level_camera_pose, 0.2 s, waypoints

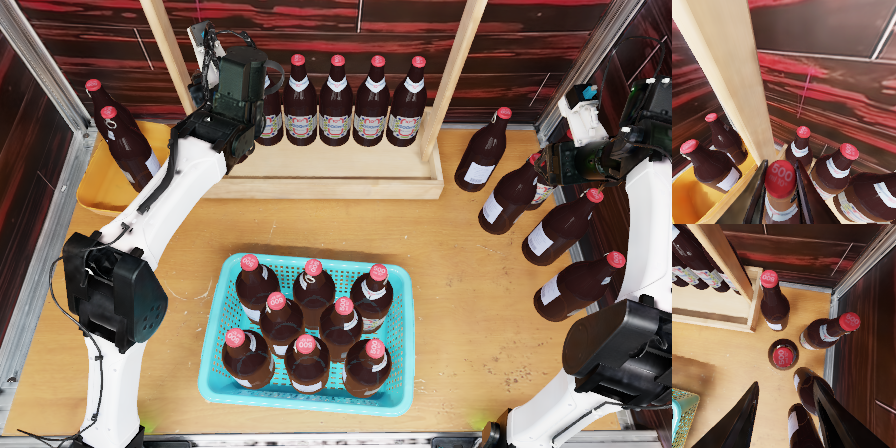R 397 602 456, -10 82 56, 98 0 18, 57. L -206 562 606, -49 25 83, 86 -1 51, 29. Camera 867, 3 88 48, 100 -3 0
R599650364490582556598500518057 L448640402451525583586499551029

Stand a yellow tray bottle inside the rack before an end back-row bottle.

L447648404451526584586499551000
